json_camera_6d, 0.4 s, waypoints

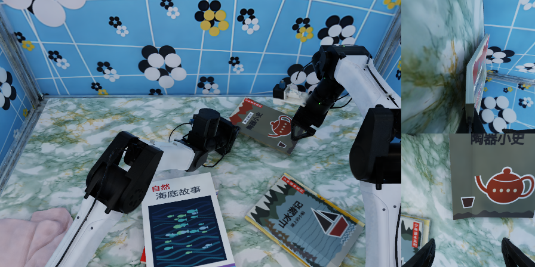R 275 -16 855, -21 60 77, 52 -60 60, 79. L 111 -13 960, 64 -26 73, 22 -84 -50, 5. Camera 716, 0 -68 -73
{"right": {"position": [0.275, -0.016, 0.855], "rotation": [-0.828, -0.530, 0.184, 0.520, -0.603, 0.605], "gripper": 0.079}, "left": {"position": [0.111, -0.013, 0.960], "rotation": [-0.740, -0.478, 0.474, 0.222, -0.838, -0.498], "gripper": 0.005}}

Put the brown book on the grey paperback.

{"right": {"position": [0.285, -0.036, 0.815], "rotation": [-0.817, -0.553, 0.165, 0.538, -0.627, 0.563], "gripper": 0.078}, "left": {"position": [0.114, -0.017, 0.949], "rotation": [-0.728, -0.496, 0.473, 0.192, -0.810, -0.554], "gripper": 0.000}}
